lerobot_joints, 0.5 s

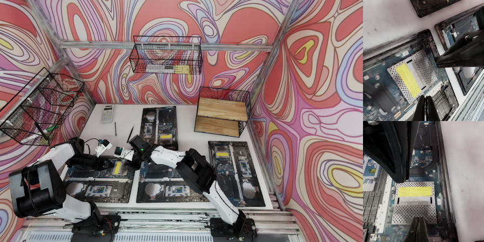R joints 56 133 99 -14 -27 -22, 269 223 54, -2 75 -66, 100 -2 -4, 0. L joints 23 89 51 -60 39 47, 246 292 75, 16 -62 -77, -39 -75 53, 0. Camera -85 -71 846, 64 1 -77, 2 -100 1
{"right_j1.pos": 55.7, "right_j2.pos": 132.9, "right_j3.pos": 98.8, "right_j4.pos": -13.6, "right_j5.pos": -26.5, "right_j6.pos": -21.9, "right_grip.pos": 0, "left_j1.pos": 22.9, "left_j2.pos": 88.6, "left_j3.pos": 51.4, "left_j4.pos": -60.2, "left_j5.pos": 39.2, "left_j6.pos": 47.0, "left_grip.pos": 0}

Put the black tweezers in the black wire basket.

{"right_j1.pos": 52.1, "right_j2.pos": 122.3, "right_j3.pos": 86.7, "right_j4.pos": -10.2, "right_j5.pos": -30.4, "right_j6.pos": -25.0, "right_grip.pos": 0, "left_j1.pos": 18.7, "left_j2.pos": 80.6, "left_j3.pos": 47.2, "left_j4.pos": -41.3, "left_j5.pos": 32.8, "left_j6.pos": 30.6, "left_grip.pos": 0}
